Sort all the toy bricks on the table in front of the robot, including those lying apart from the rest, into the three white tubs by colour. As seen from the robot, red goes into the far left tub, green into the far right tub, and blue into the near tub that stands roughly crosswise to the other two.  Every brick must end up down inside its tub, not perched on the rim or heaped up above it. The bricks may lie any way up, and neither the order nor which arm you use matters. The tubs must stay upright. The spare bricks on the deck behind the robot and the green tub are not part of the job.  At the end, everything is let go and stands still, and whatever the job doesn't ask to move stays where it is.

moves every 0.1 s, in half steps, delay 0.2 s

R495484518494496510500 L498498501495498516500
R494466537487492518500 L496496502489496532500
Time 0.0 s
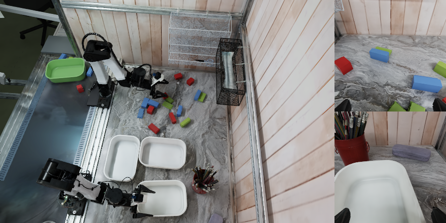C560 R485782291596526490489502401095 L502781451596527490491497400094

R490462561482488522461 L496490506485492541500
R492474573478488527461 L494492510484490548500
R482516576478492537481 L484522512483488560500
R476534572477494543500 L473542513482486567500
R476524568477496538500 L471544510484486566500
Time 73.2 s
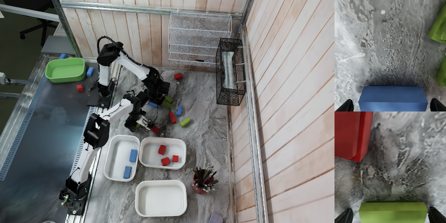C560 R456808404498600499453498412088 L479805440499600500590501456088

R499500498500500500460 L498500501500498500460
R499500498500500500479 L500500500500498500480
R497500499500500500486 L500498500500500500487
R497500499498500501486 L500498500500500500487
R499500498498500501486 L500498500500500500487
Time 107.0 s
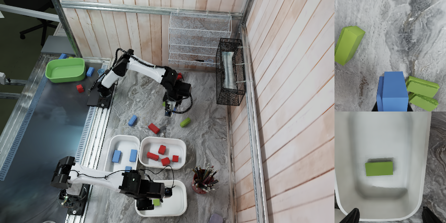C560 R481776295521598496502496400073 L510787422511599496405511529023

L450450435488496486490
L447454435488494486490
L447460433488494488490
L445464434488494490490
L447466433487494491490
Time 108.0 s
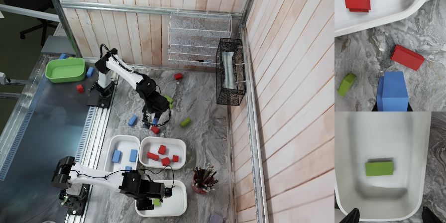C560 R481776295521598496502496400073 L484779398513599490407516533023

L441476435487492497490
L443476435487492497490
L441476435487492497490
L439476434487492497490
L439476434488494499490
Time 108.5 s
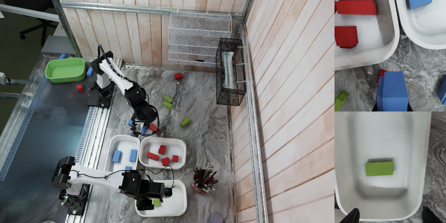C560 R481776295521598496502496400073 L470779386511599488407514533023

L439476434488492499490
L440482434488492499490
L441486431491492500490
L446502431495492503490
L451520433500492504490
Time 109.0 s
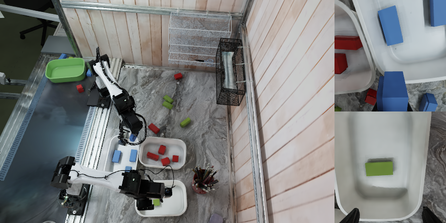C560 R481776295521598496502496400073 L456778374509599485407513534023

L457546445507492505490
L463560456512494507490
L474562466512494505490
L487554473511494504490
L495532480505494502490
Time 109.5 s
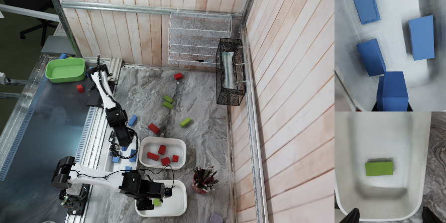C560 R481776295521598496502496400073 L446787365504600491407507535023

L498524479503496501490
L497520481502496499490
L497520481502496499490
L496520484502498499490
L499516485502498499490
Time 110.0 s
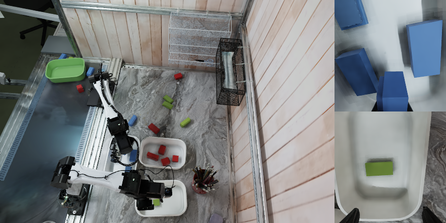C560 R481776295521598496502496400073 L444796364500600498406501534023

L501514484
L500510482499498498490
L501510484
L501512484501498497490
L501510484
